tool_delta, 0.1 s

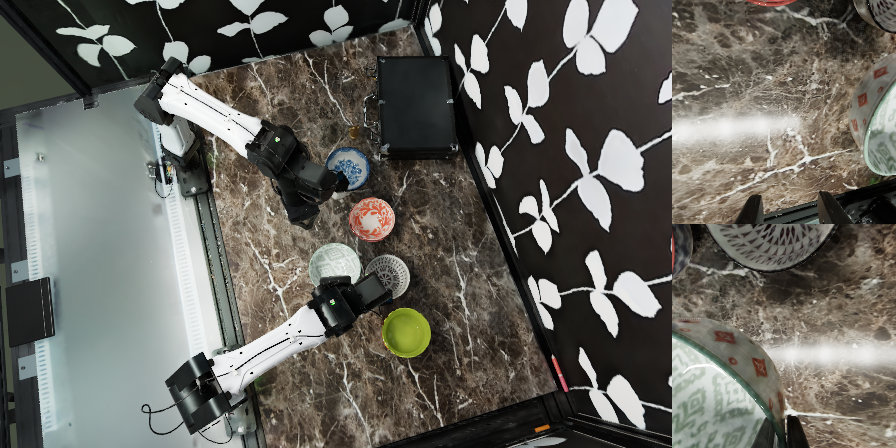R 0 991 133, -3 94 34, 7 34 -94, 5. L -70 963 296, 14 94 -30, 36 -34 -87, 33. Camera 1132, 0 96 28, 100 0 0

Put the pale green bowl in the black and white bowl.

R559504495497510532495 L493461490502497501501
